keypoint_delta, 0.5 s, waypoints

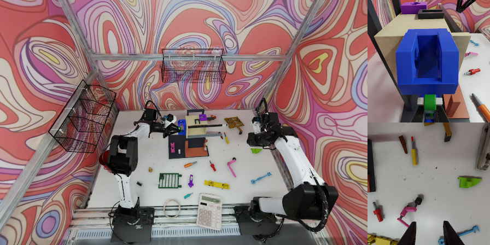R 371 690 440, -5 91 41, 100 5 1, 31. L -26 717 539, 96 28 8, 8 2 -100, 10. Camera 890, 1 77 64, 100 -1 0

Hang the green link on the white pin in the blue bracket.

R500500500496500500505500500 L499501500500499505500500496
